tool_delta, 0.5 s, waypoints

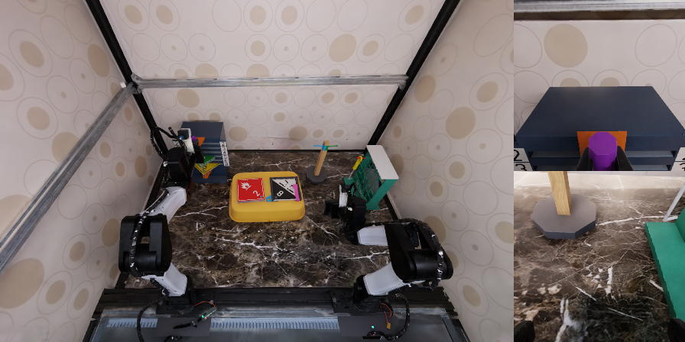R 356 820 502, 4 49 87, 100 -5 -2, 96. L -257 585 639, 3 4 100, 100 0 -3, 17. Camera 879, -1 77 64, 100 1 0

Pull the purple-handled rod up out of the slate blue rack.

R500500500 L606501487499507500497
